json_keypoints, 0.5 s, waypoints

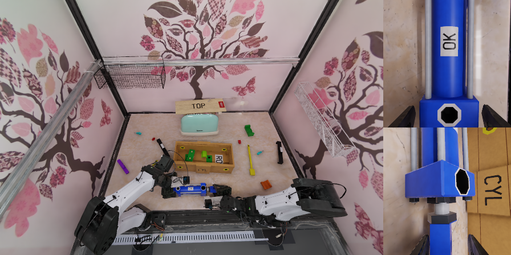R 137 -52 39, 69 48 -55, 63 -3 77, 42. L 143 154 51, -1 -42 -91, -100 -1 1, 71. Camera -128 71 888, 64 -1 -77, -2 -100 -1
{"right": {"points": [54.9, -109.8, 105.0, 117.5, -51.1, 15.6, 156.8, -52.9, 63.4]}, "left": {"points": [144.4, 204.2, 160.5, 97.8, 153.8, 52.0, 189.2, 154.8, 50.8]}}

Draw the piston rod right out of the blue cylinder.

{"right": {"points": [59.7, -105.8, 97.0, 119.5, -45.2, 6.8, 159.6, -45.6, 54.8]}, "left": {"points": [144.2, 198.1, 154.4, 98.1, 147.5, 45.6, 190.0, 148.2, 45.1]}}
